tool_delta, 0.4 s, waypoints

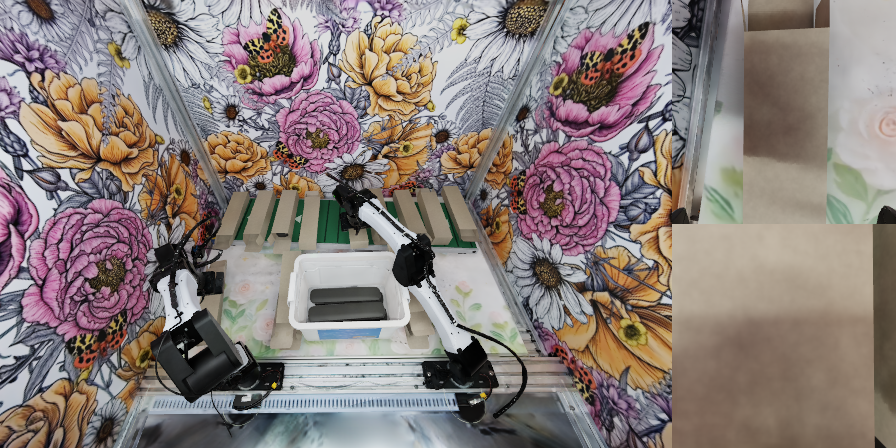R 62 762 680, 9 89 44, 99 -13 6, 70. L -439 737 405, -18 90 39, 98 12 17, 94. Camera 853, -2 74 67, 100 3 0

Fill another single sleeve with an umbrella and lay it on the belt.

R499499526501500500494 L500500500500500500501
